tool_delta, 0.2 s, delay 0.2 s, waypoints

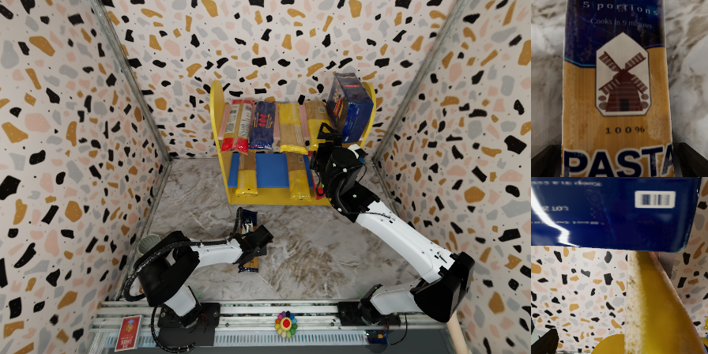R 178 444 535, -2 -4 100, -2 100 4, 94. L -60 865 369, -4 86 51, 100 1 6, 94. Camera 880, 1 76 65, 100 -1 0

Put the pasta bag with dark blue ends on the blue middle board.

R498526504494499495501 L493498506501498501436
